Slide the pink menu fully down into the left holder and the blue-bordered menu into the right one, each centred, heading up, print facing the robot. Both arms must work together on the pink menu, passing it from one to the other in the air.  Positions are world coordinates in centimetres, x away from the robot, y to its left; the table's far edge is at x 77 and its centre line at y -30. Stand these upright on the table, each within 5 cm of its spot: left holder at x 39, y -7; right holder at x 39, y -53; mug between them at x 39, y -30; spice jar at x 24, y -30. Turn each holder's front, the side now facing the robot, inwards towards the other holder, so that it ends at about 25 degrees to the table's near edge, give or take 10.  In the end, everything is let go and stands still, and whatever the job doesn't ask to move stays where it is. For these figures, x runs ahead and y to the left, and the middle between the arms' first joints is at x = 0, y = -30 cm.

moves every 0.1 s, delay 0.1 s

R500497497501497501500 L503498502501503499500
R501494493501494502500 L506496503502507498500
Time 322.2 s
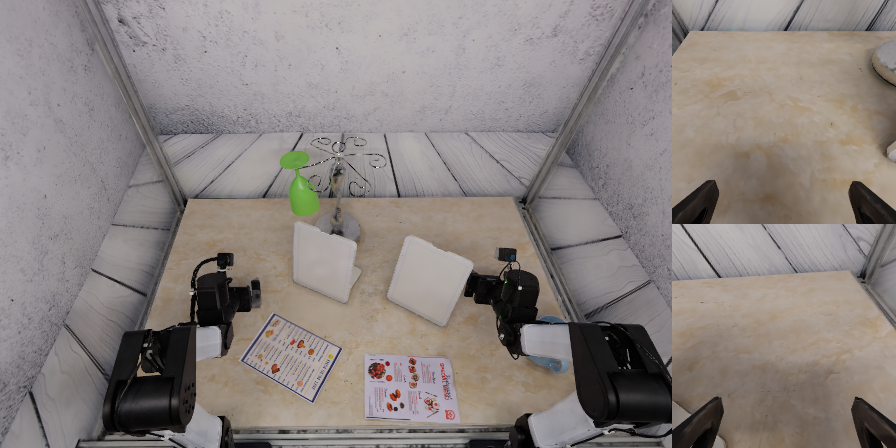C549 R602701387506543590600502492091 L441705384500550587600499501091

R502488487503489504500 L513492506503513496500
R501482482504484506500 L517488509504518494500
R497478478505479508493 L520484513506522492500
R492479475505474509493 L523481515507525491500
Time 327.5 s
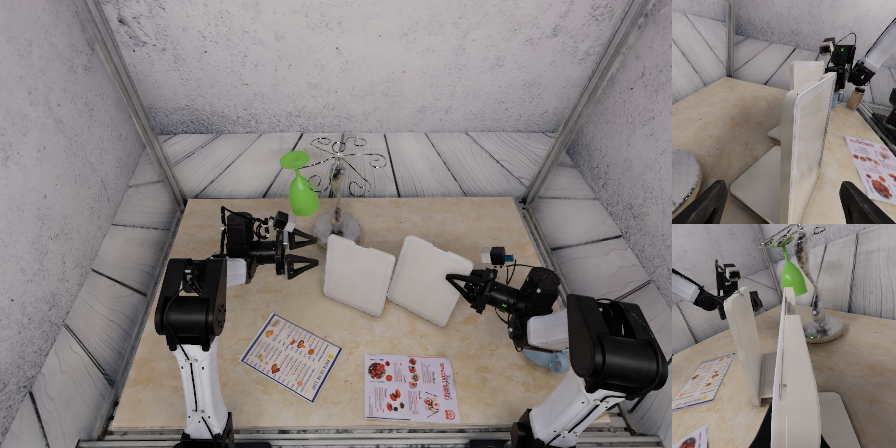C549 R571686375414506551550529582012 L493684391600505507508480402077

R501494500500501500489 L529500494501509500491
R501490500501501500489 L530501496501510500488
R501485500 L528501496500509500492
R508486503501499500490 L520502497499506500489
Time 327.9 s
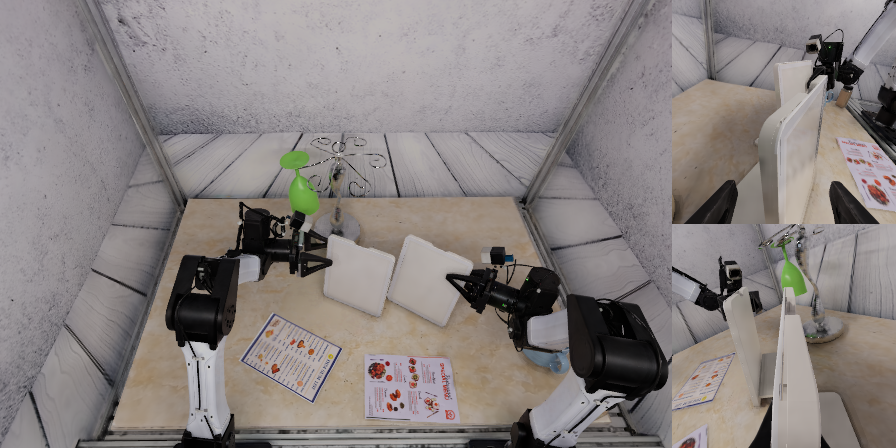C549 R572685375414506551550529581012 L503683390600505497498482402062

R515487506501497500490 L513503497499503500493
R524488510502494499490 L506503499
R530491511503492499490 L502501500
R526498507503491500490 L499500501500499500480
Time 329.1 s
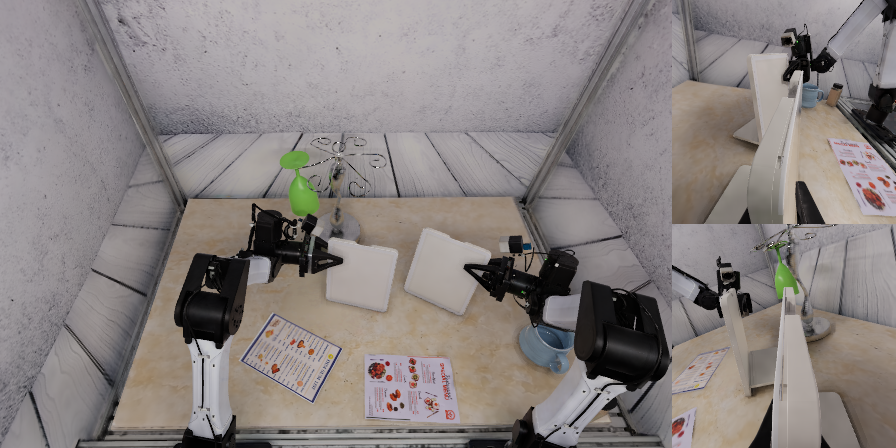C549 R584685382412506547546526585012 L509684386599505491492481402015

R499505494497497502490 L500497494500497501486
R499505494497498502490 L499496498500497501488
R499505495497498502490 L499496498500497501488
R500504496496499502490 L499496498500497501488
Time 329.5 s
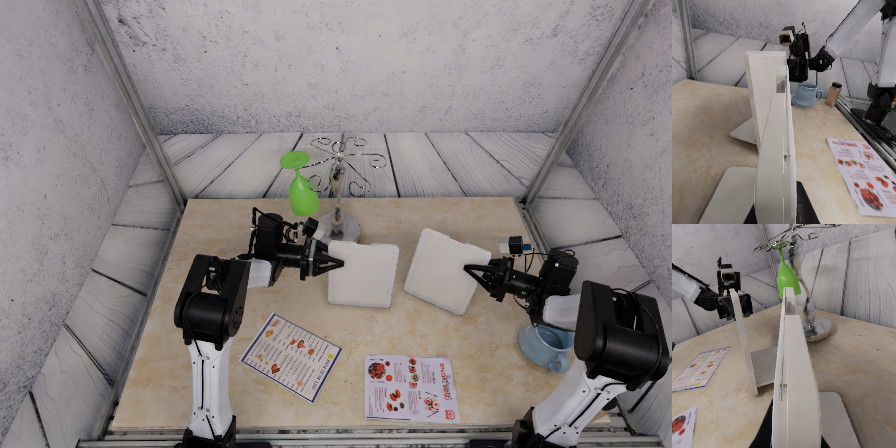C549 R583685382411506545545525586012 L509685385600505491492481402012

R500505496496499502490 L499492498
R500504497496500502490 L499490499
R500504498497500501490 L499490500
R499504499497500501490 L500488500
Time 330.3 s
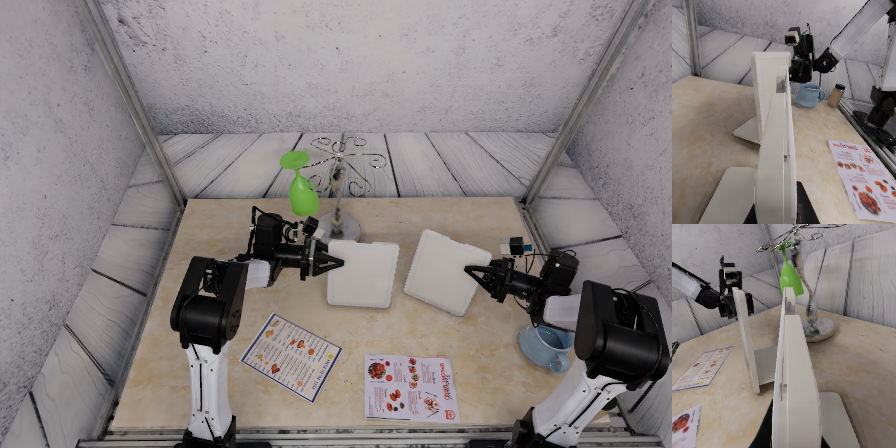C549 R584685381410505544544525586012 L509684385600506494496478402012

R499504499 L500486499503501499490
R499504499 L500486499504501499490
R499504500 L500486499504501499490
R499504500 L500486499504501499490
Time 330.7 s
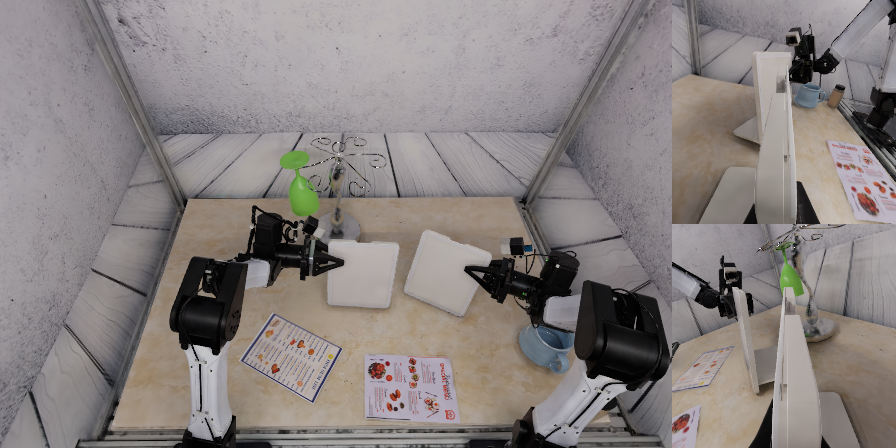C549 R584685381410505544544525586012 L509684385600507495496477403012

R499504500 L500487500504501499490
R499503500 L500488500504501498490
R499504500 L500491501504501499490
R499504500 L500493500504501499490
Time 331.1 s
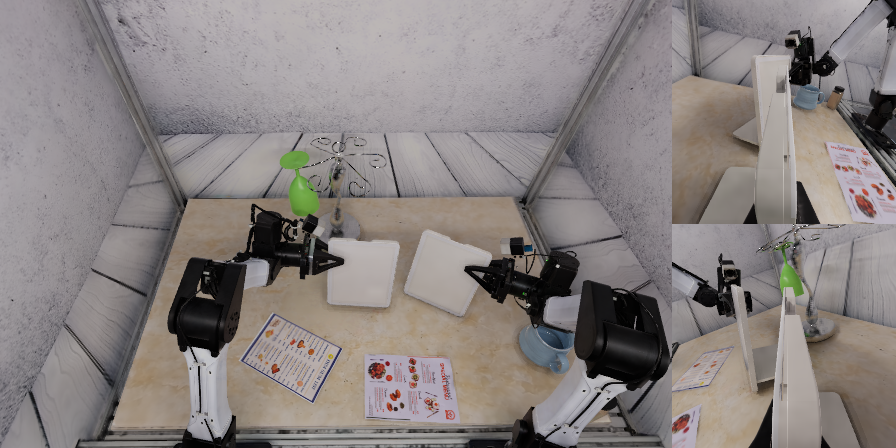C549 R584685381410505544544525586012 L509682384600506495496478403012

R499504500 L500495500503502499490
R499503500 L500496500503501499490
R499504500 L500498500
R499504500
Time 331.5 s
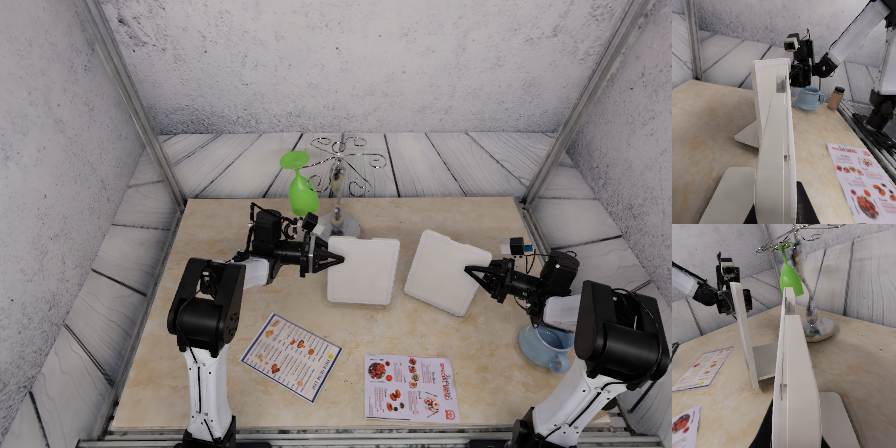C549 R584685381410505544544525586012 L509680385600506495496480402012

R499504500
R499504500
R499504500
R499504500 L500502500
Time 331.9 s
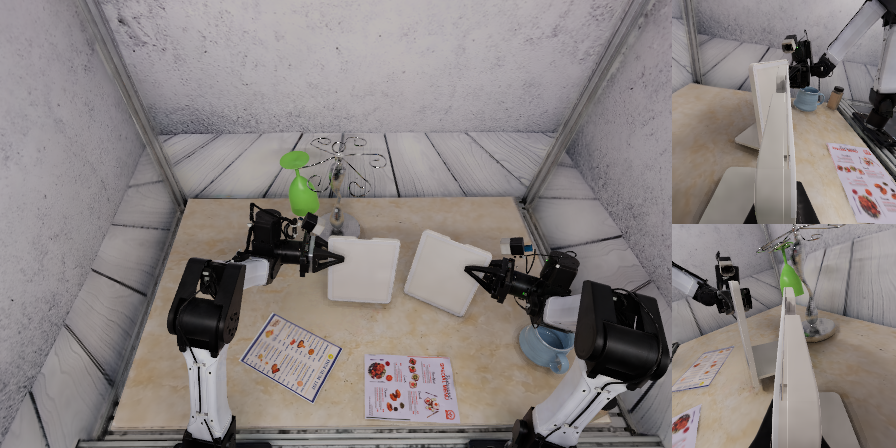C549 R584685381410505544544525586012 L509680385600505494495482402012

R499504500 L500502500
R499504500 L500503500
R499504500 L500503500
R499504500 L500503500
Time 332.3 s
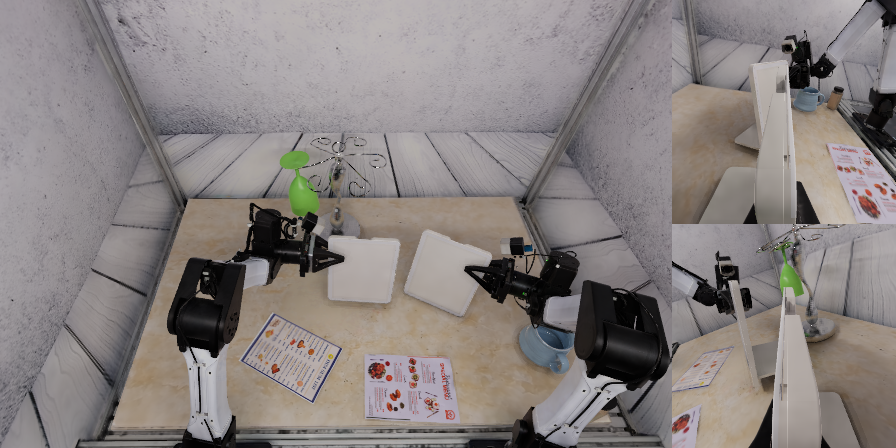C549 R584685381410505544544525586012 L509679385600505494495482402012

R499503500 L500503500
R499503500 L500503500
R499504500 L500503500
R499504500 L500503500
R500502499498500500515 L490503499499498500490
R500501499498500500515 L480503498499495500490
R507500496498502500526 L468502495499491500490
R514493496503504498514 L457497496500488500490
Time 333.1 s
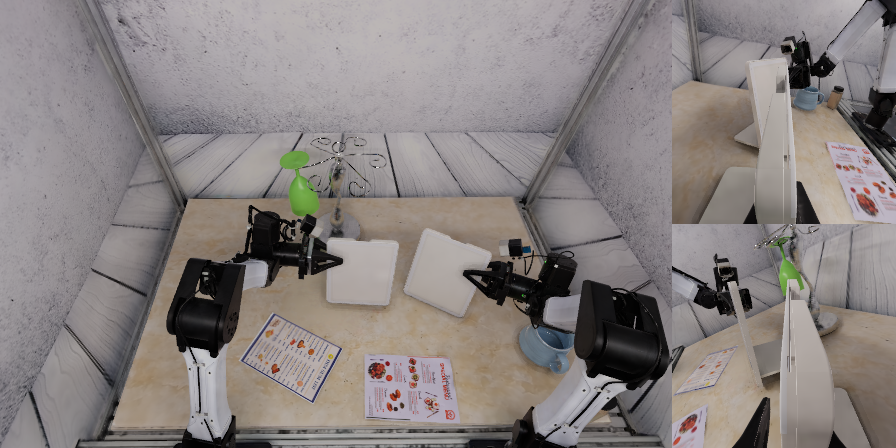C549 R583688380410506544543533584028 L507682384600506496497480402012

R515488497507504497508 L462491498503489500490
R519484494509505496506 L463489498505489500490
R523480491511506495505 L462492496504489500490
R523479491512506495500 L466496495502490500490
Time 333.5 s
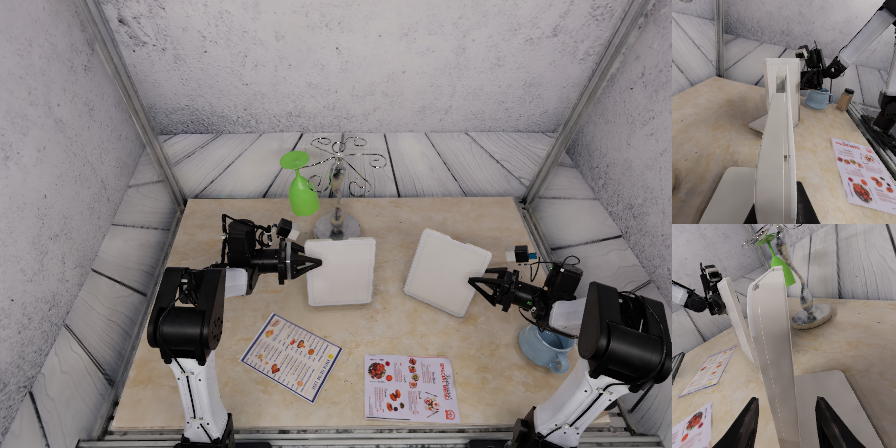C549 R588691377413507549547539579042 L494681383600505508509478403012

R517482490510506493500 L462496497503489500490
R508486488507505491500 L460496496503489501490
R505487489506504491500 L465496495503490501490
R501492486502506488500 L462496495503490501490
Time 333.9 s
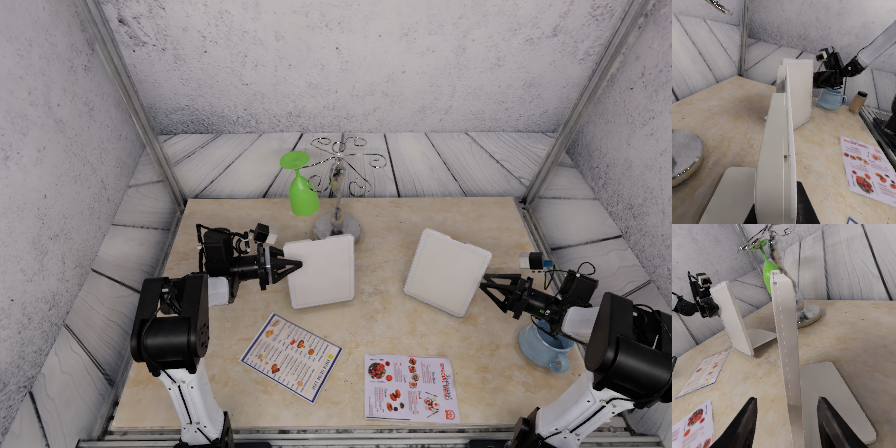C549 R593689373416508554553538576043 L482681382598506520521479404012

R497500484498508485500 L462499493501490500490
R495501485497508485500 L466502492500491500490
R494502484496509483500 L463502491499491500490
R495505485494510482500 L462500490500491500490
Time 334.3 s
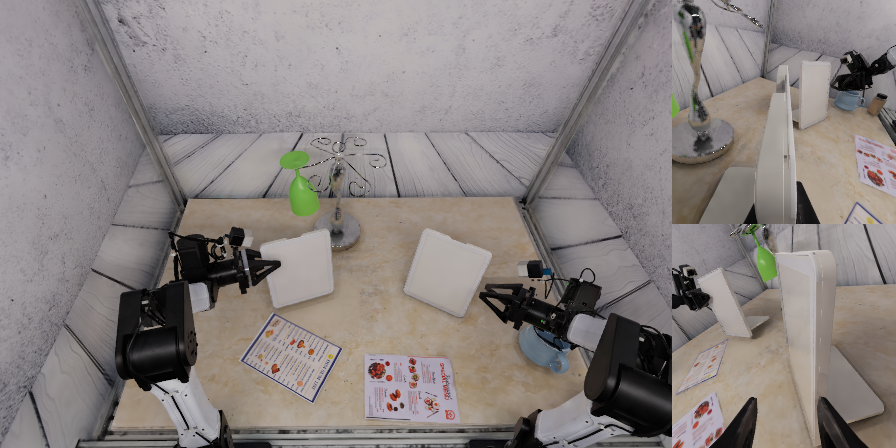C549 R592690366420518558560540570043 L469680381594506533533481408012

R495504487495509484500 L468499490500492499490
R495505486493510483500 L473502490500494499490
R495507484491512482500 L480506490499496498490
R493508479489513480500 L488510491
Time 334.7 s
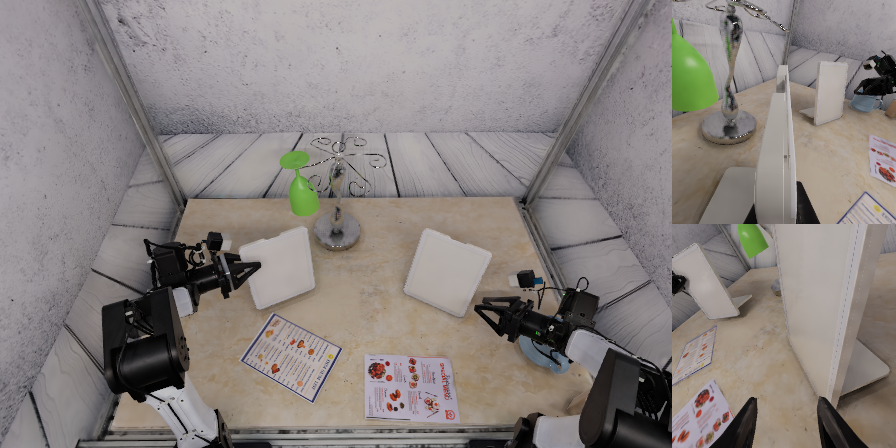C549 R588694359428534560569540560043 L458681381590507543544482412012

R494508478488514480500 L493514492
R496510478486515480500 L499512493
R498513478485517481500 L501510494499502498490
R499514477484518481500 L501508494499502498490
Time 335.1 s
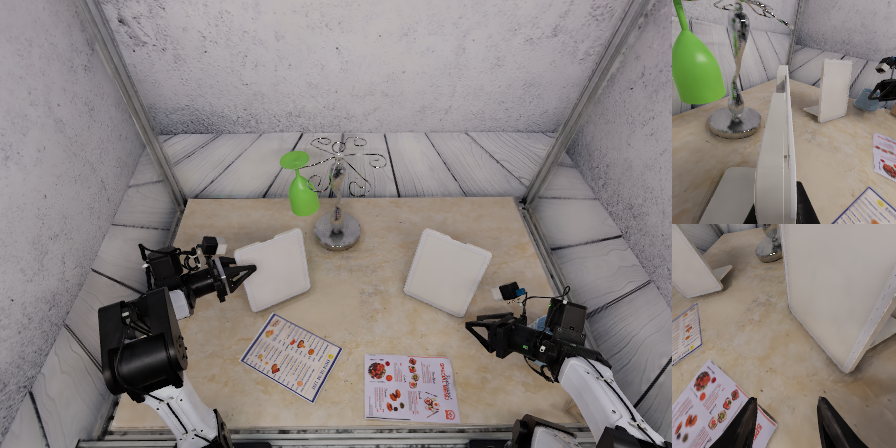C549 R583698349440554559580535548043 L456682380589507546546483413012

R500513477485519481500 L501507495499502498490
R502512477485520481495 L500506495499502498490
R504511478486522481495 L500506495499502498490
R505510479487523481495 L500504495498502498514
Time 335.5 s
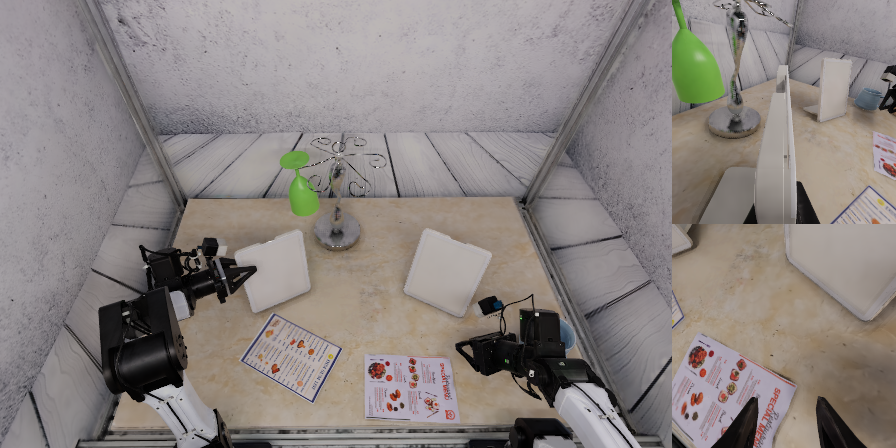C549 R577703338456574550589529535041 L456683379589506545546483413012

R506506482489524482500 L499502496498501498513
R505500486492525482500 L493497495498498499525
R503495490495525483500 L487495495497494499514
R500493494497525485500 L477492491497489500512
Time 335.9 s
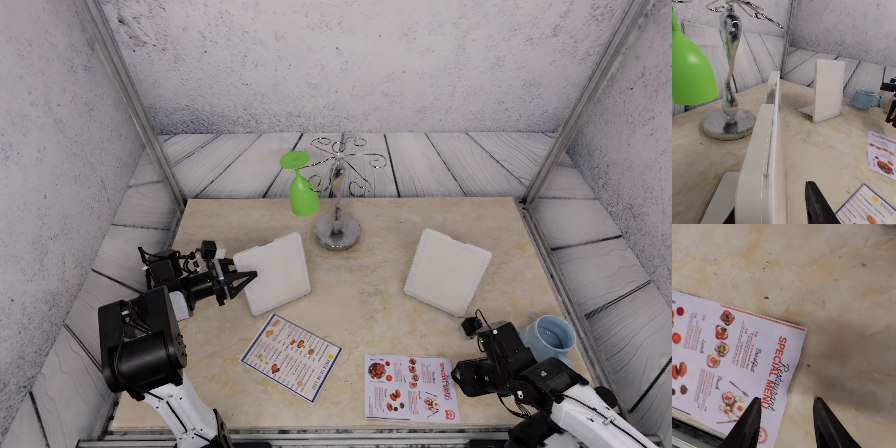C549 R574712325478591534596516521038 L455683378590504543544484412034

R499492496499524487500 L472488488497485500505
R497489501503521492500 L473483486497485500505
R495487506505518496500 L477480486496485500500
R494485512509513500500 L488474486496488500500
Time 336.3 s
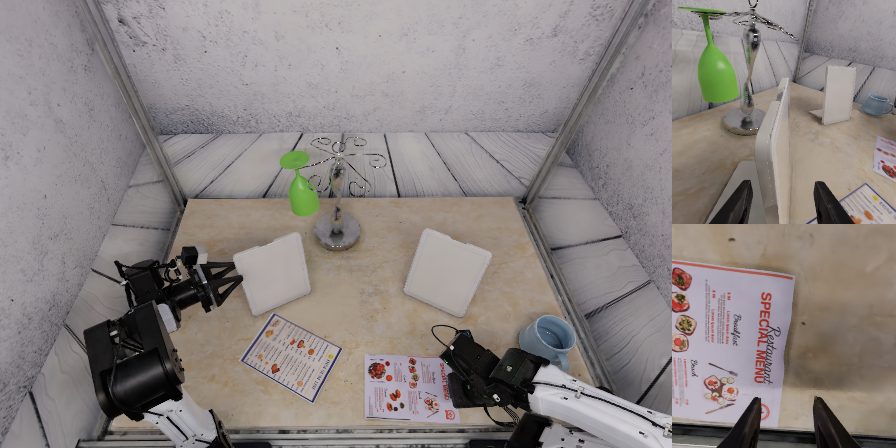C549 R575715317500598522600498506038 L447678373584504554554485417043

R493483516510509503500 L496473485495491499500
R492482518511505504500 L500482490493493498500
R491482519511503504500 L500488492492493497494
R490483519511501504500 L499493494490493496494
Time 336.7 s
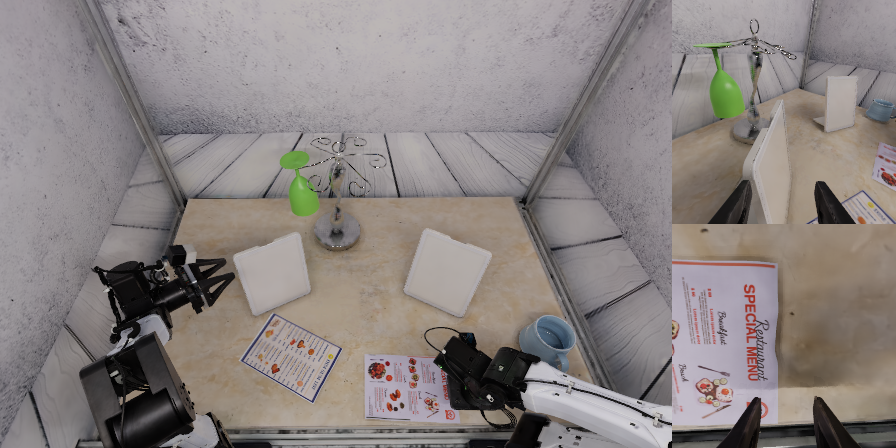C549 R575716316505598520600496497038 L446668368581503558558490419043

R490483519511501504500 L499492494491493497500
R491486516510500504500 L499492495492493498500
R493490512508500503500 L498496498492493498500
R496495507505500502500 L496497500493493498500
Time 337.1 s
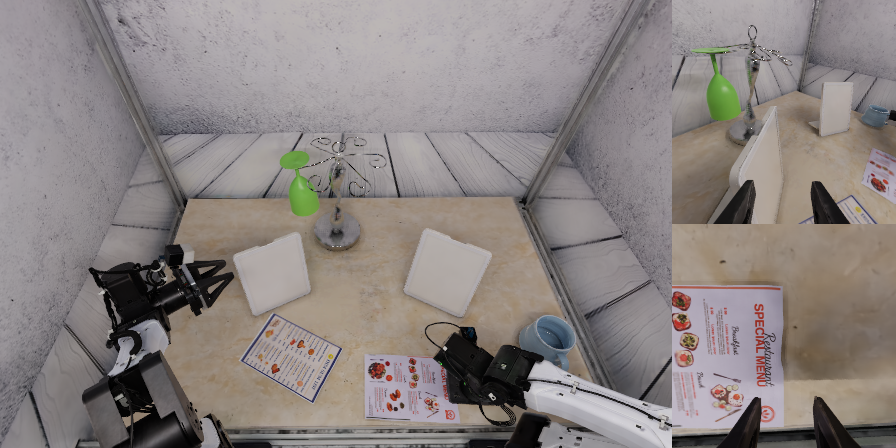C549 R574712319504596527600497496038 L447664365581503559559486420038

R497498504 L495497501494493499500
R498499502 L495496501494493499500
L496496500494493499500
L496495501494493499500
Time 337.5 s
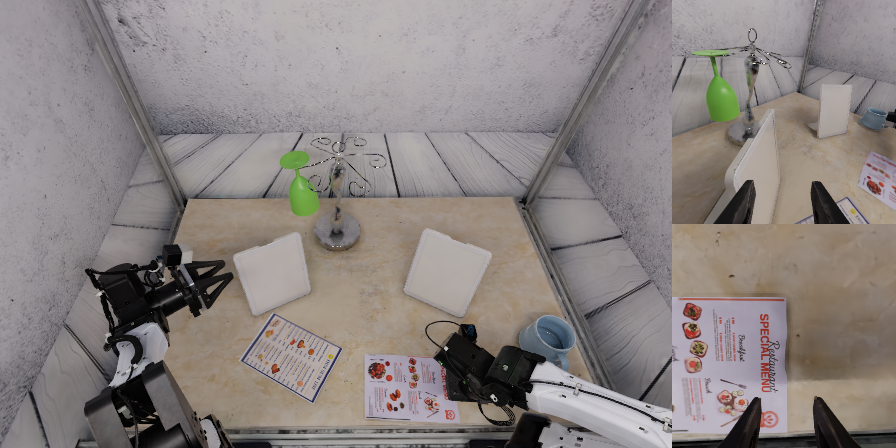C549 R574711320503595530600499495038 L447662363580503560559485421038

L496497502495494500500
L495499504495494500500
L494501505495494500500
L494500506496494500500
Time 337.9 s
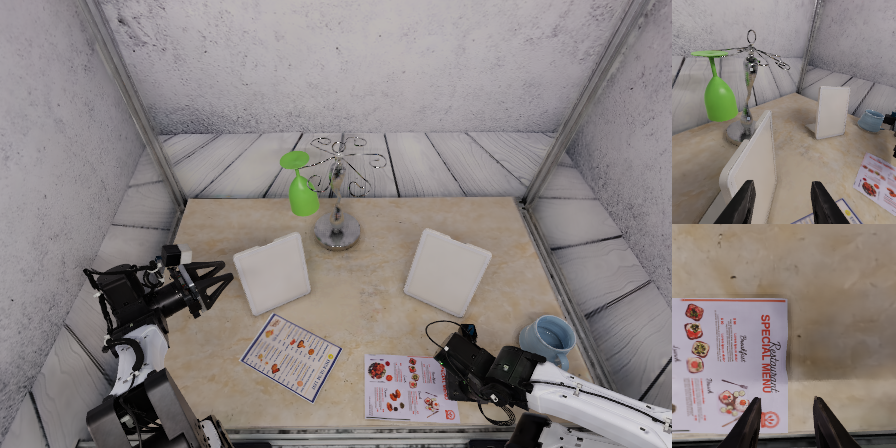C549 R573711320502595530600499495038 L448661362580503560560483421038

L494500506496494501500
L495499506497494501500
L495499505497495501500
L496500504498496501500
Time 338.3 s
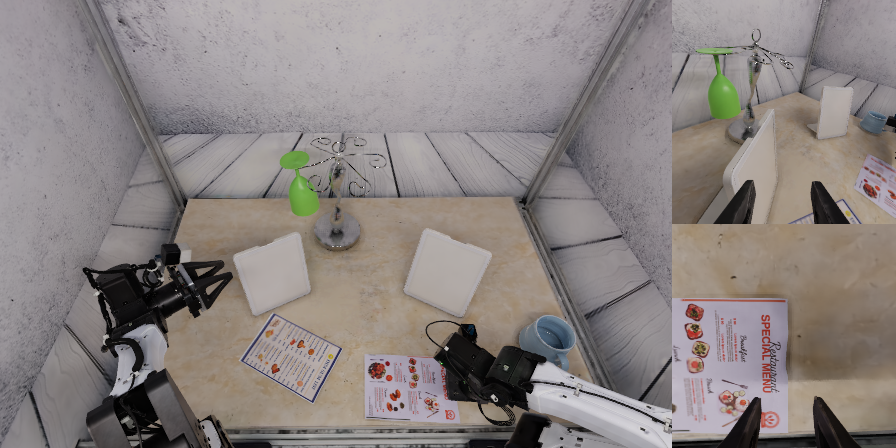C549 R573711320502595530600499495038 L447661363578504562562482423038

L497500503
hold
hold
hold
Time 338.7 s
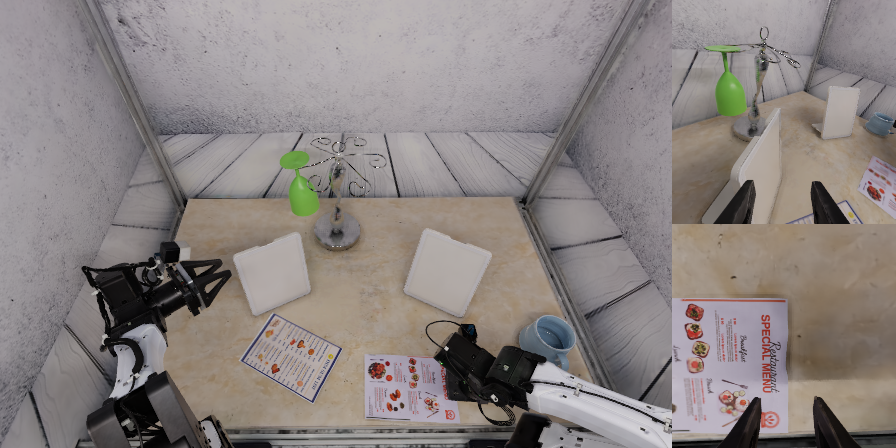C549 R573711320502595530600499495038 L446661364576506564564481426038

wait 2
R499508500499499500500
R498516501
R498524501
R500528500499498499500
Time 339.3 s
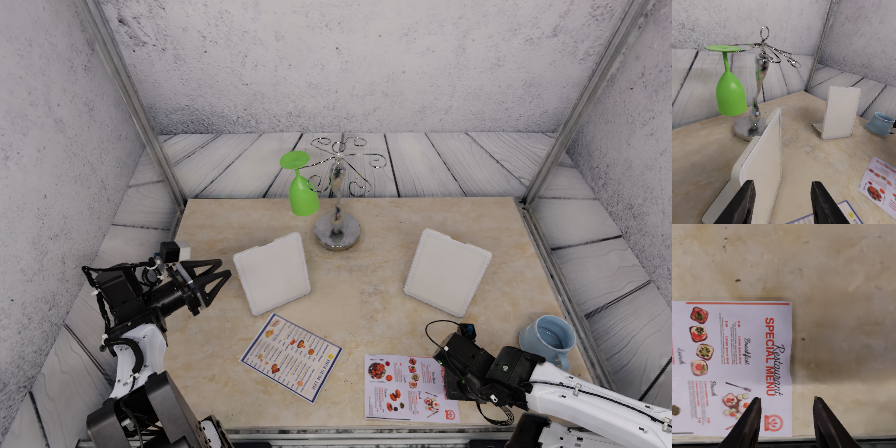C549 R573712321501595531600500495038 L446661364576506564564481426038

R500522500
R499518501
R498515501
R500516500
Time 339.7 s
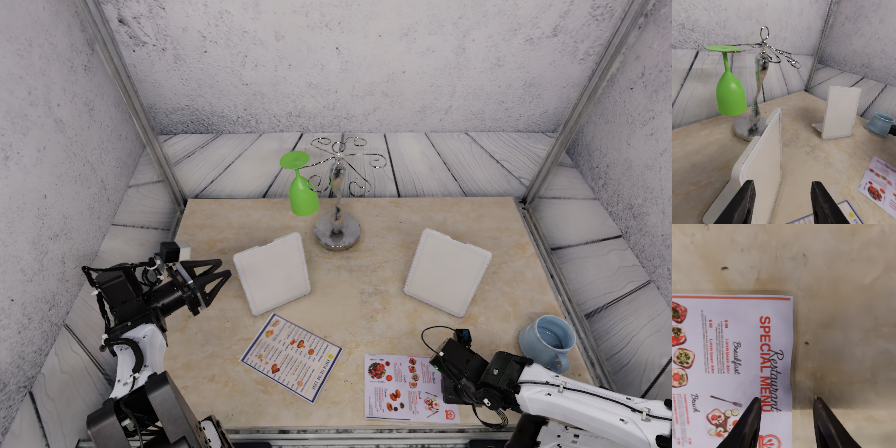C549 R573719321502595531600499496038 L446661364576506564564481426038

R502516499
R502515499
R502512498
R503512498
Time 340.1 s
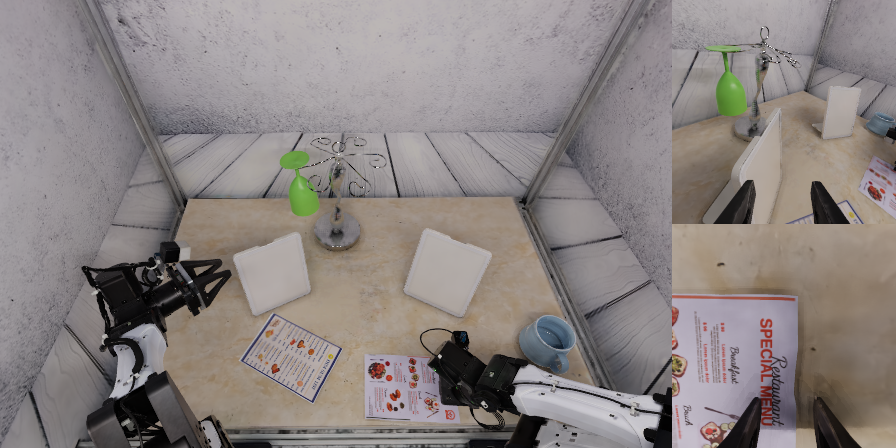C549 R572722321501595531600500497038 L446661364576506564564481426038

R503513498
R504512497
R504510497
R504508497
